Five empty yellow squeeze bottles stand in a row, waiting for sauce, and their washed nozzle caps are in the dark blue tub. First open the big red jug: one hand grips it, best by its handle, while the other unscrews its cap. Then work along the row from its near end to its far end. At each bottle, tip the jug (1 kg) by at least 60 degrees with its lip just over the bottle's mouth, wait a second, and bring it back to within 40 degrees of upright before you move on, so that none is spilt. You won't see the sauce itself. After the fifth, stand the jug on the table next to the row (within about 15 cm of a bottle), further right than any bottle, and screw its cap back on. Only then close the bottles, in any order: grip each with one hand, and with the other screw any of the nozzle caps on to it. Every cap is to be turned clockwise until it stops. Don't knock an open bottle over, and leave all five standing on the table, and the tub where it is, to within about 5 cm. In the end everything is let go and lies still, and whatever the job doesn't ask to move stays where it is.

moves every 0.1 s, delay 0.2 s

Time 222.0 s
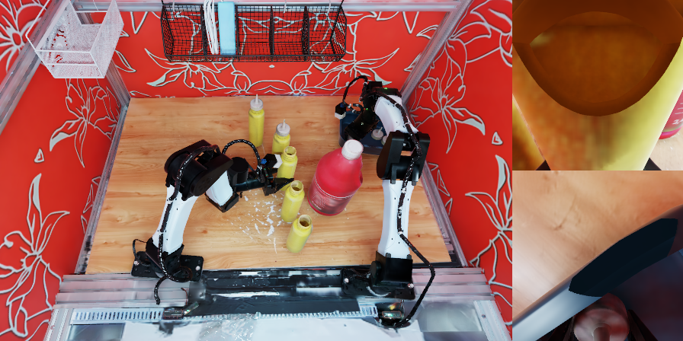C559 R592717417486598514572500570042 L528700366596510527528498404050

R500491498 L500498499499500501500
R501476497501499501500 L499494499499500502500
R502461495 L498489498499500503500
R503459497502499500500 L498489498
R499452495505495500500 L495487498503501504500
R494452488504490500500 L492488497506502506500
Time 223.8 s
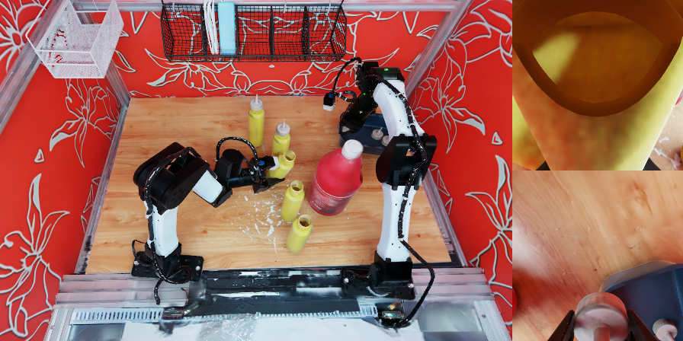C559 R573688405480597513544497590042 L520697366592525530525520405049

R470458477506490501500 L491492499506501499500
R475462480506492500500 L493490500505501499500
R474462479506492501500 L496489499505501498500
R474463477506492501500 L498489498504502498500
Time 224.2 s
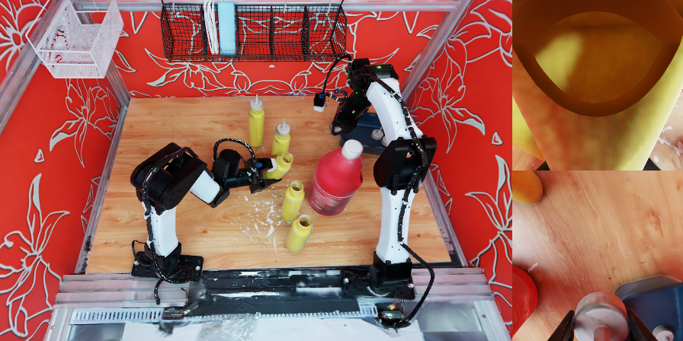C559 R565683400479597513536495593042 L518698366592526531525523406049

R471462474506491501500 L498490498504502498500
R477465478506493501500 L499490498504502498500
R477464477506492501500 L499490498503502498500
R477465475506492501500 L499491498503501498500
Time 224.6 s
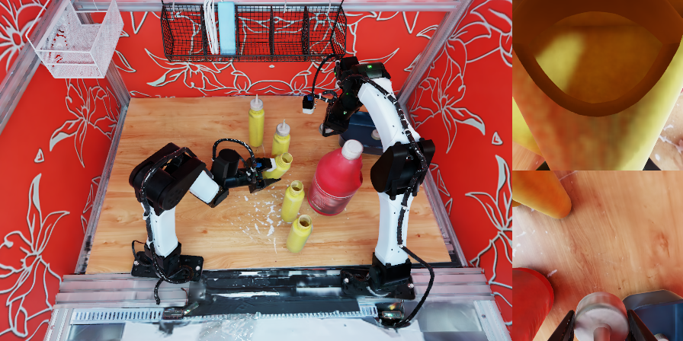C559 R554677394477597513525493597042 L518697366592526531525525406049

R473464471506490501500 L499494499502501498500
R479466475506492501500 L500497499
R480465472506491502500 L500497500
R482466469506491502500 L500498501
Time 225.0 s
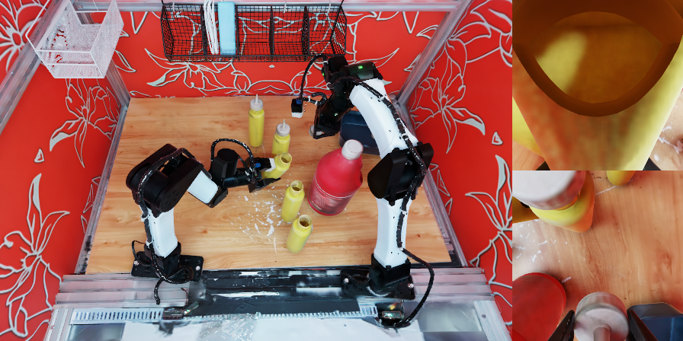C559 R544672387475596512515491599042 L517695365592524530524526406049

R480465464506489502500
R484468470506491502500
R485469467506490503500
R489472467504490503500
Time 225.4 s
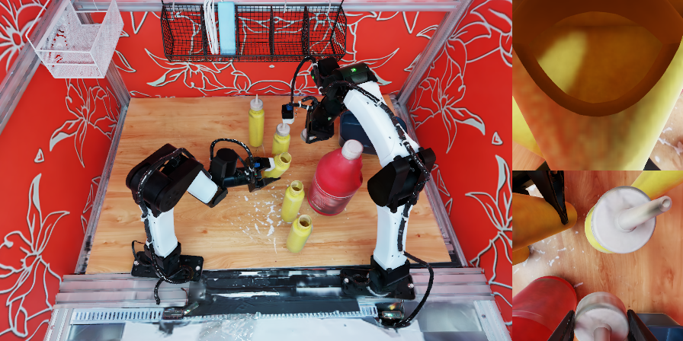C559 R537667379474596511504490599042 L518695366593523530524527407049

R490473466504490502500
R489473469505490503500
R494476474504493503500
R498479477504494503500
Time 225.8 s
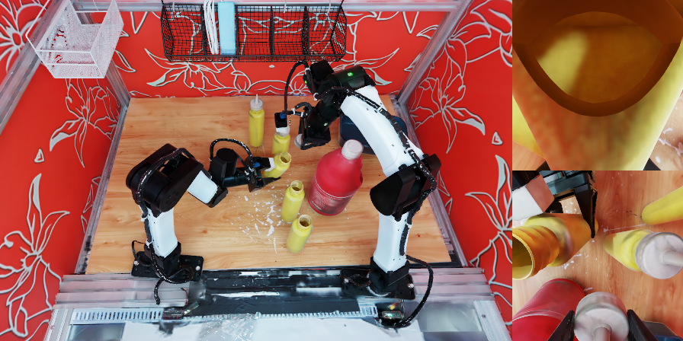C559 R532664370472596509493489599042 L518695366593523530524527407049

R500481481504495502500
R500482481504495502500
R499481483504496503500
R501481484504497503500
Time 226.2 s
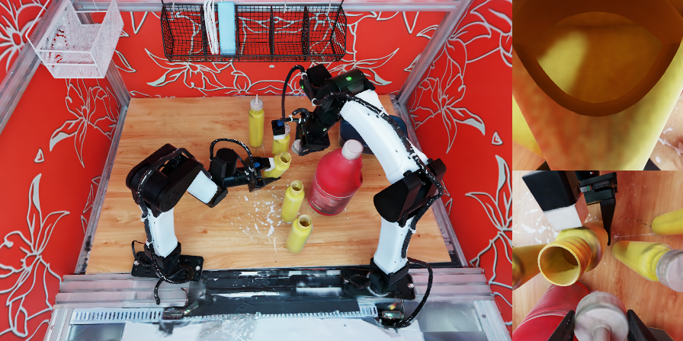C559 R531663365471596507488490599042 L518695366593523530524527407049

R501481485504497503500
R500481485504497503500
R500482485504497503500
R501483487511475501500
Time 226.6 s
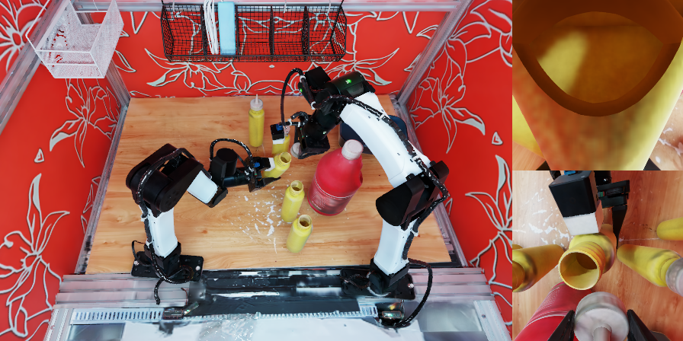C559 R530663362471596505484490598042 L518695366593523530524527407049

R502484490518453499500
R502484492524436498500
R502484493527427497500
R502485493522445498500
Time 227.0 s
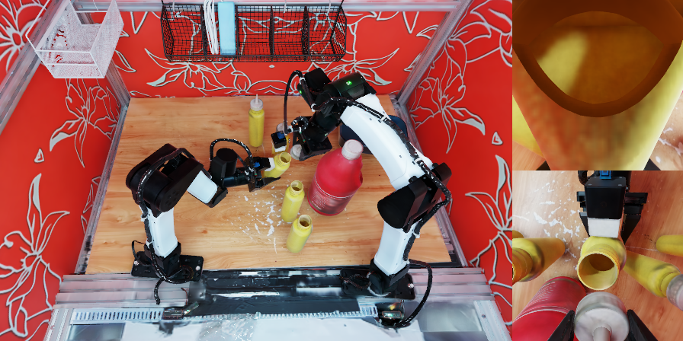C559 R530662360471596505453481586042 L517695366593523530524527407049

R502485493515465500500
R502484494510482501500
R502484496508491502500
R502484496506495503500
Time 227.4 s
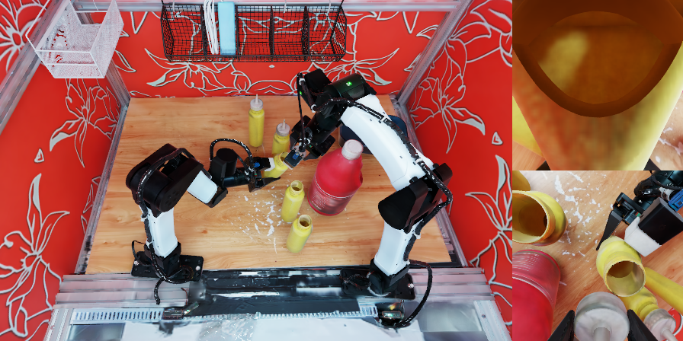C559 R531663359471596504422474556042 L517695366593523530524527407049

R502484496506498503500
R502485496504499502500
R501490497503500502500
R500497499
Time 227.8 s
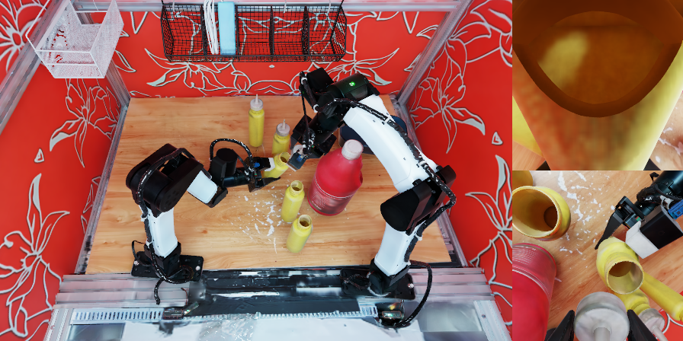C559 R531660358469595506419470550042 L517695366592523530524527407049

hold
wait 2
R494501499499498499508
R488501497499496499500
R481501495498493498500
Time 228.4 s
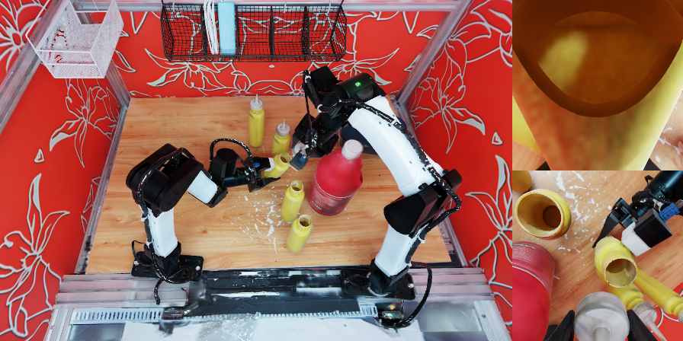C559 R531658358468594508419468549042 L517695366592523530524527407049

R478504495497492497500
R482510497496493496500
R488513497496494495500
R495514499497497496500
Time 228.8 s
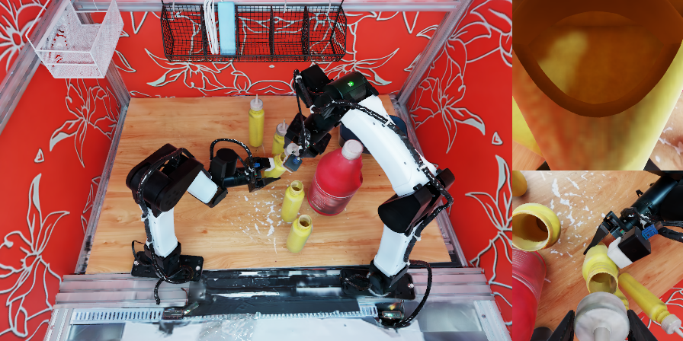C559 R525656356467594507416467542042 L517695366592523530524527407049

R498512502498498497500
R499514504498499497500
R498517505498499497500
R498520506498500497500
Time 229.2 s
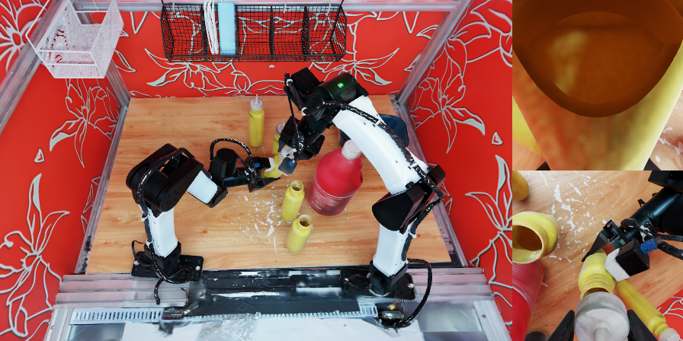C559 R523658355468595505414469540042 L517695366592523530524527407049

R497522507
R496522508
R496520508
R496516507
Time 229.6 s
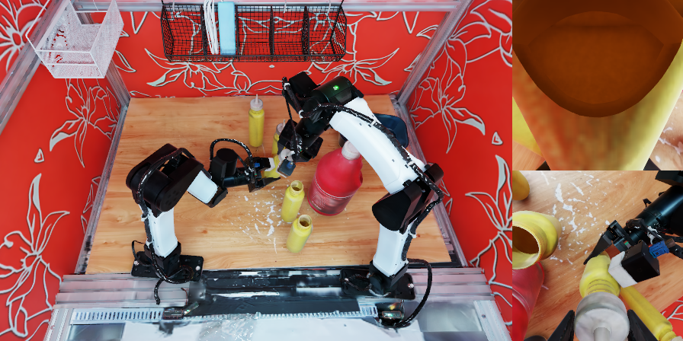C559 R522662355469595503413471540042 L517695366592523530524527407049

R496515506 L501496500
R496513505 L501495500
R497511505498507502500 L501496500
R497510504496515504500 L501496501
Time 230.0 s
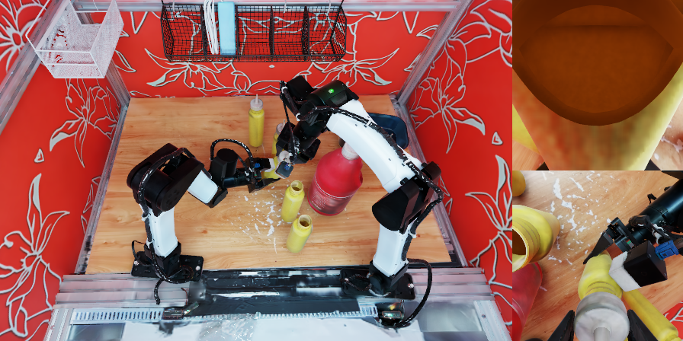C559 R522665356470595503413472540042 L517696365592524530524526406049

R498508503494522505500 L501494501
R497506503493527507500 L501492501502500498500
R497506503492529508500 L501492501503500498500
R497506503491530508500 L501492502502500498500
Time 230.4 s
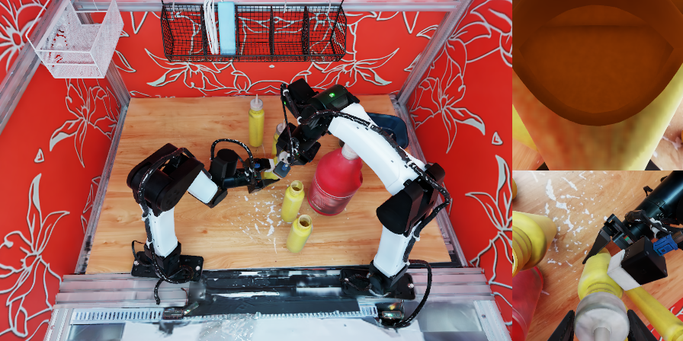C559 R522666357468595507420469552042 L517697365592525530524525406049

R497506503490531508500 L501493502502500498500
R497507503490531508500 L501493501
R497507502489532508500 L501494501
R498507502489532508500 L501494501
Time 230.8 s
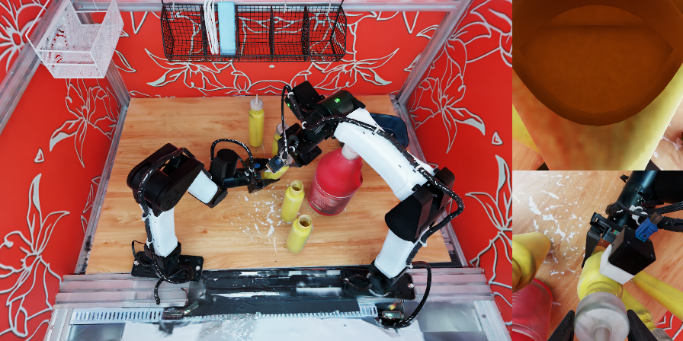C559 R521666357464593511439468573042 L517697365592525530524526406049

R498508502489532508500 L501495501
R498509502489531508500 L501496500
R499509502490531507500 L501497500
R499509502490531507500 L501497500
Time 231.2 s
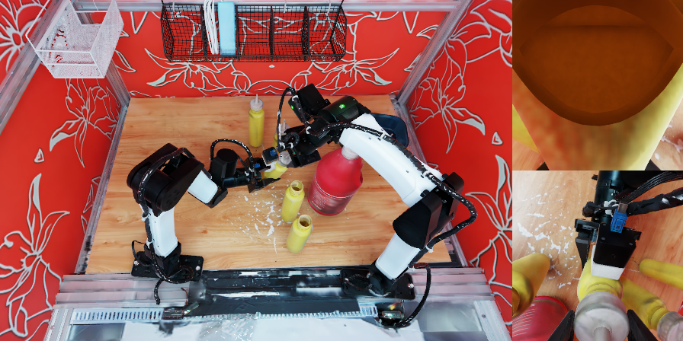C559 R521665357460590515462469587042 L517696366592524531524526407049

R499509501490531506500 L501498500
R500508501490531506500
R500508501491530505500
R501507500491530506500
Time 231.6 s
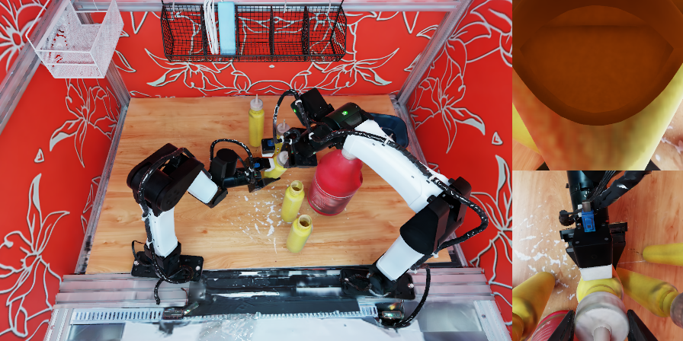C559 R520666358458588521494474596042 L517695366592523531524526407049

R501507500491531505500
R500508500491531506500
R501508501491531505500
R501509501490531506500
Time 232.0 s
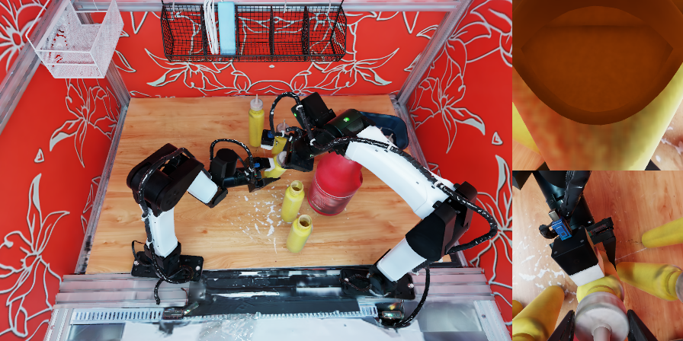C559 R520665358458587526518480596042 L517695366592523531524527407049

R501509501490531506500
R501508501491531506500
R501507501491531505500
R501507500491531505500
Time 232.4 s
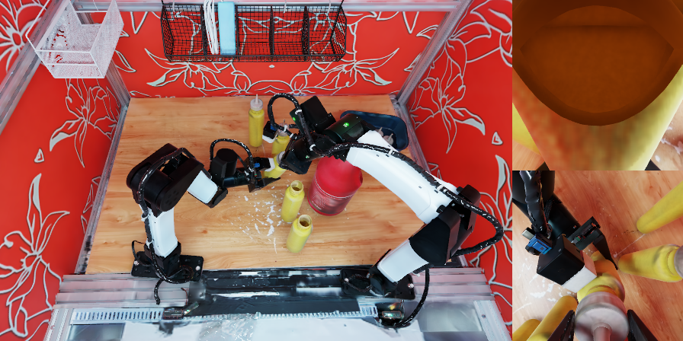C559 R520665358460586532548490587042 L517695365592523530524527407049

R501507500491532506500
R501506500491532506500
R501506500493524505500
R501506500495516503500
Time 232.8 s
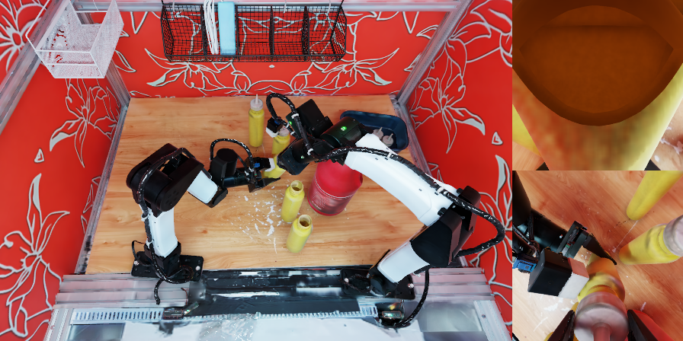C559 R520665358465586537571498571042 L518695365593523530524526406049

R501506500497510501500
R501506500497506500500
R501506500498505500500
R501506500498504500500
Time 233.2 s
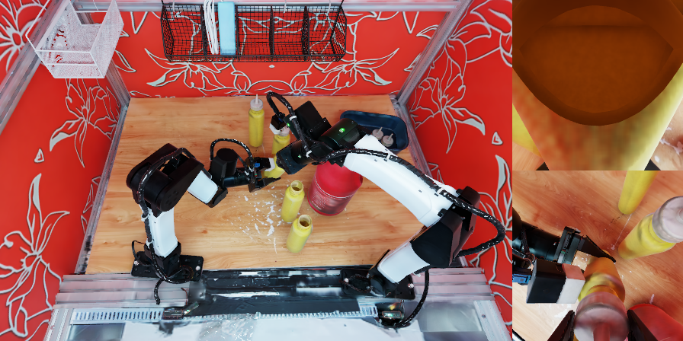C559 R521665359467586539578502563042 L518695365593523530524526406049

R501506500498503499500
R500506500
R500505500
R500505500
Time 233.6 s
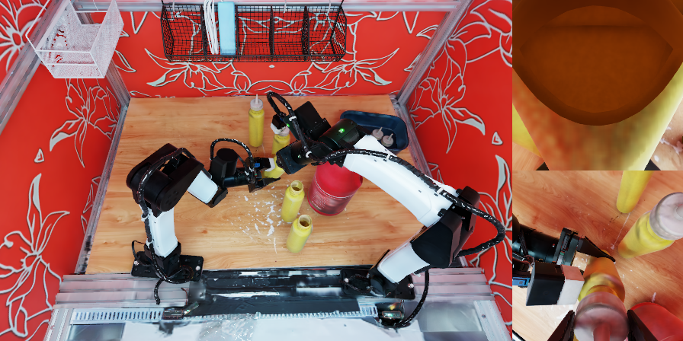C559 R521665359467586539580503560042 L518695365593523530524526406049

R500505500
R500505500
R500505500
R500505500
R500504499
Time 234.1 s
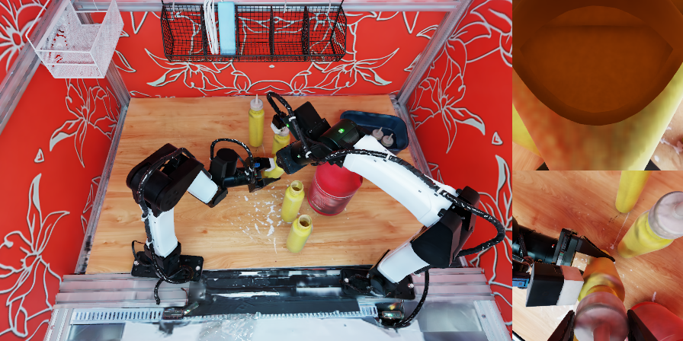C559 R521665359467586539580503560042 L518695365592523530524526406049

R500503498
R500503498
R500503498
R500503498
R500502499
R499502499
R499502499
hold
L500498500
L500498500
L500498500
L500498499
L500498499
L500498499
R499501499498507502500
R499500499496514504500
R499500499495521506500
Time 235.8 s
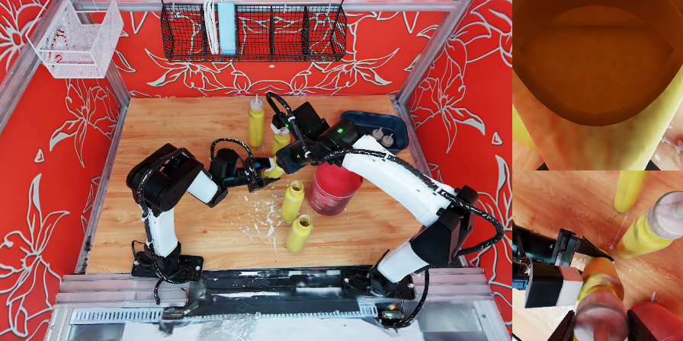C559 R521666359468586539581503559042 L517696366592524531524526406049

R500500499494526506500
R500499499494528507500
R500499499493529507500
R500499499493529508500
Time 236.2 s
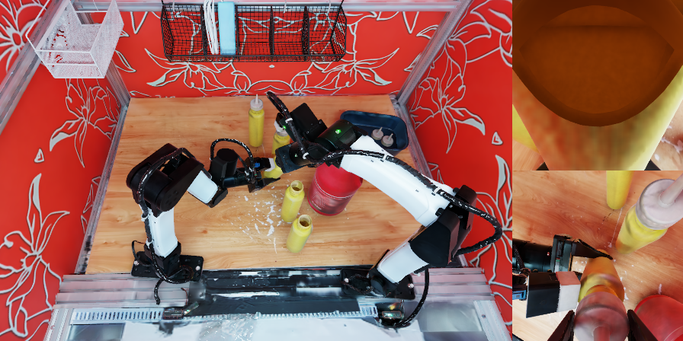C559 R521666359472587542590509542042 L517696365592524530524526406049

R500498500493530508500
R500499500493531509500
R500499500493532509500
R500499500494533509500 L500499502
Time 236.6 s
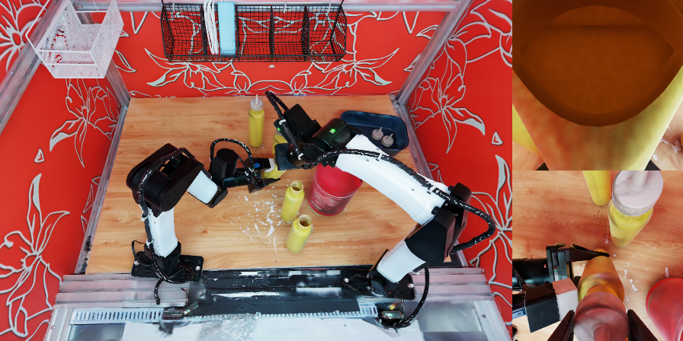C559 R521666359478588542597515518043 L517696365593524529523525406049

R500499501494534510500 L500499502
R500498502494533510500 L500500502
R501497502494534510500 L500500502
R501496503495534510500 L500500502
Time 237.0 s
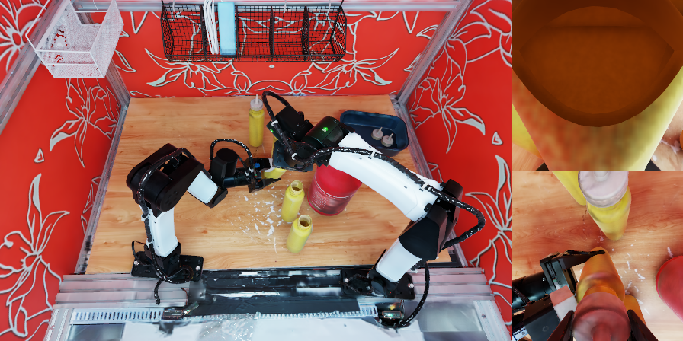C559 R521667359484590542597521491043 L518695365593523529523526406049

R501495502496533510500
R502493502496533509500
R502493503496533509500
R503493503496533509500
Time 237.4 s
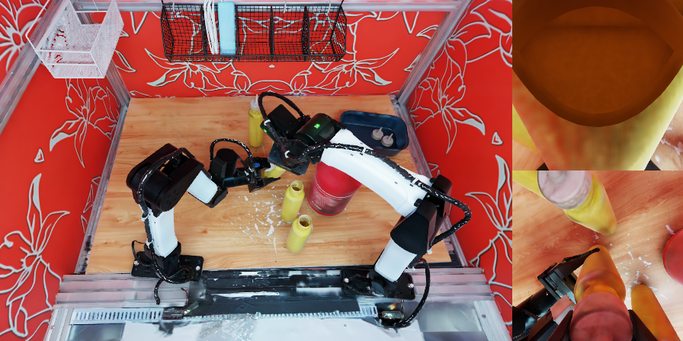C559 R521668359489591539591525466042 L517695366592523530524526407049

R503493503497533509500 L500502500
R504492503497532508500 L500502499
R505491503497532508500 L500503499
R506490503497532508500 L500503500
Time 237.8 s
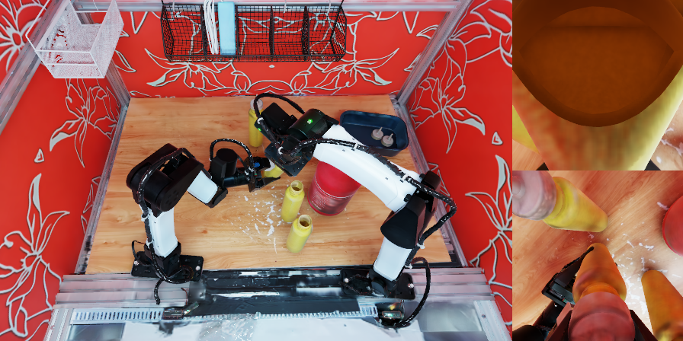C559 R520668358494594535573528438042 L517695366592522531525527407049

R507490503497532508500 L499504499
R507490503497533508500 L499504499
R508491504497534507500 L499505499
R509491504499526505500 L499505499
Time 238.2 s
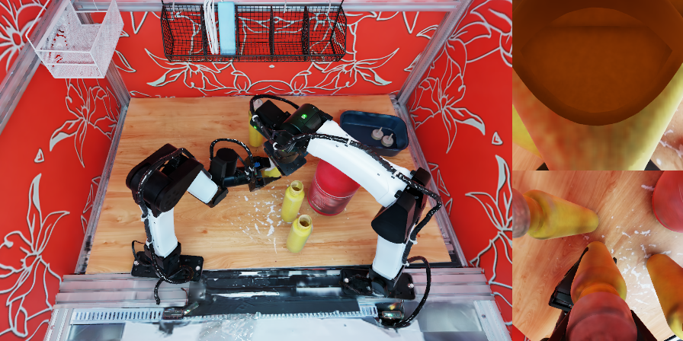C559 R520668358496595531557528422042 L518694366593522530524527407049

R509491503500519503500 L499505500
R510490503502513502500 L499504500
R510490504502509501500 L499503501
R511490504503507500521 L499503501
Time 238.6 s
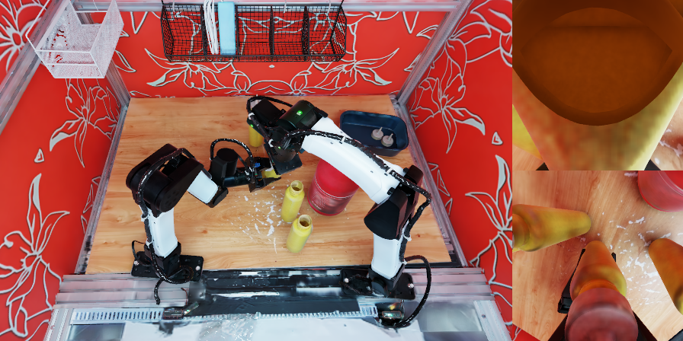C559 R519669358498596528539526412042 L518694365593522530524527407049

R511490504503505500521 L499503500
R508489504503504500512 L498504499
R504489507505502501500 L498508498
R504489507505501501500 L498508498
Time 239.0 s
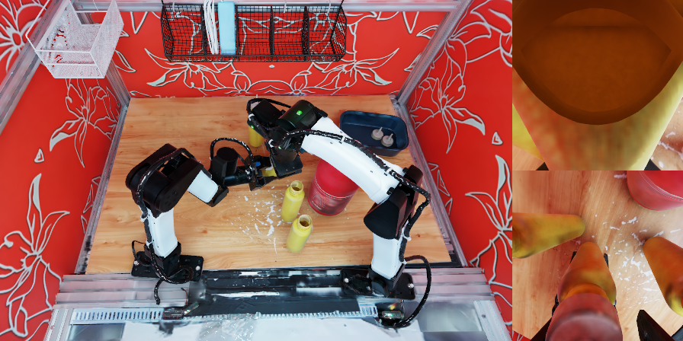C559 R521669356500597526535524410061 L518693366593521531524528407049

R503491507505501501500 L498508498
R502485504505499502495 L498508497
R502479501504498502495 L498508497
R506467498505492502494 L498508497
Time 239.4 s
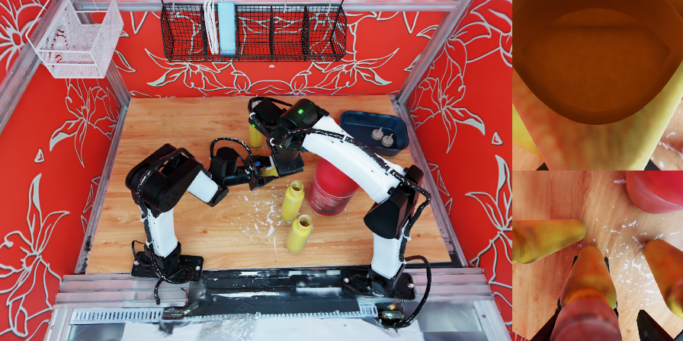C559 R522668358501596527534525409060 L518693366593521531525528407049

R512459495506485501500 L498507497
R521464501506478498500 L499506498
R527470509506474496500 L499505498
R529482521504473494500 L504501499496500497500
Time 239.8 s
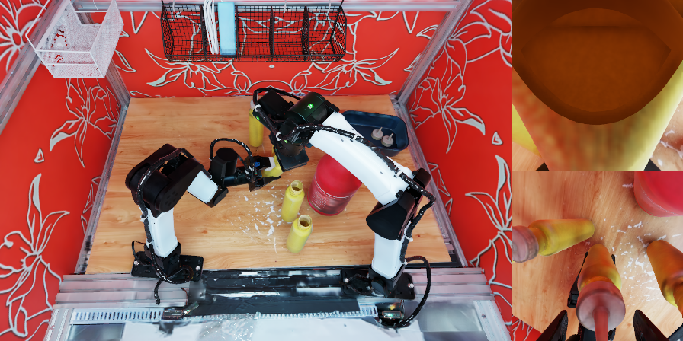C559 R523660358497595531538530413055 L518694366593522531525527407049

R526491528503472494500 L508497500493499494500
R519496527501473495500 L511494501493499492500
R515502528500474496500 L515489502492499489500
R513505530500474496500 L519485503492499487500
